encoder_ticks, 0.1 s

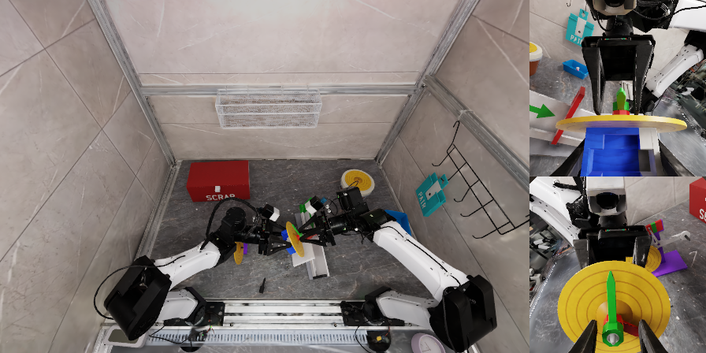R joints 23 70 53 -37 -64 -24, 191 -62 238, -12 93 -36, 90 -6 -44, 40. L joints -36 75 31 32 57 -14, 182 -8 226, -7 -99 -10, -91 2 41, 56. Camera -116 60 901, 64 0 -77, 0 -100 0
2313,2846,2647,1626,1323,1773,40,1634,2898,2402,2413,2693,1887,56

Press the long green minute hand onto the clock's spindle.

2290,2852,2666,1525,1305,1688,40,1636,2896,2394,2413,2691,1887,16
